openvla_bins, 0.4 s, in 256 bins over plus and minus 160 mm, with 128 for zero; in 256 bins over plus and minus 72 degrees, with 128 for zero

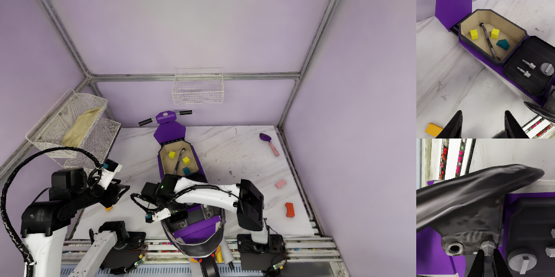R -116 309 694, 2 65 76, -34 -71 62, 11. L -323 176 640, 37 -3 93, 87 38 -33, 42. Camera 869, -1 -65 -76

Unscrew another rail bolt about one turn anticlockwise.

128 127 128 127 89 83 74 128 128 128 128 128 128 116
